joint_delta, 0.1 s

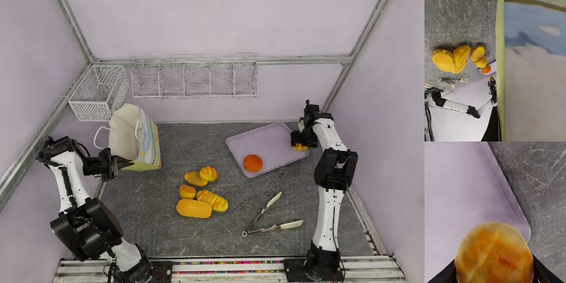R joints -9 139 130 -67 1 -1, 523 -387 68, 23 -6 -97, -15 -99 2, 70. L joints 34 91 89 -86 53 -60, 304 352 254, 46 -65 -60, 88 23 42, 2. Camera -121 57 881, 64 -1 -77, -2 -100 0

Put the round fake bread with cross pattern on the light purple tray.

R502492438581489499480 L500500500500500500498
